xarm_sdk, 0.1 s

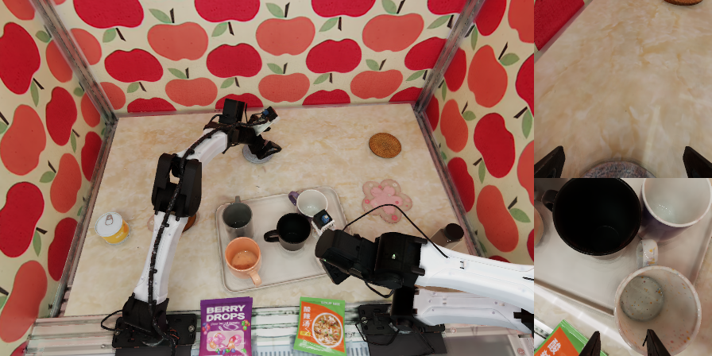R 129 -131 138, 45 22 -87, 52 -85 6, 36. L 563 -16 49, 28 -78 -56, -94 -34 0, 92. Camera -135 20 890, 54 -1 -84, -4 -100 -2
right.set_servo_cartesian([129.5, -131.0, 138.4, 176.2, -29.8, 33.2])
right.set_gripper_position(333)
left.set_servo_cartesian([563.0, -16.0, 49.2, 179.9, -56.0, -70.3])
left.set_gripper_position(847)

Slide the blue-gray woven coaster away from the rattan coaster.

right.set_servo_cartesian([129.6, -129.3, 141.5, 176.7, -30.4, 32.9])
right.set_gripper_position(334)
left.set_servo_cartesian([568.8, -14.4, 22.9, 178.1, -54.7, -66.8])
left.set_gripper_position(850)
